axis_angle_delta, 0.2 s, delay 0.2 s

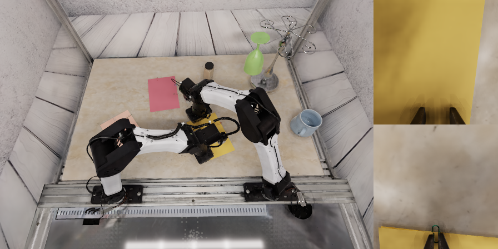R 335 -31 15, 7 3 -100, 49 -87 1, 7. L 165 -58 15, 15 -29 -94, -90 -43 -1, 23. Camera -122 9 825, 47 1 -88, -1 -100 -2

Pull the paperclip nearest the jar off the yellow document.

right position: 1.5 0.9 1.0; rotation: 0.57 -0.82 0.00 1.6; gripper: 0.2
left position: -0.9 1.7 -2.3; rotation: 0.90 0.42 -0.08 5.3; gripper: 2.2
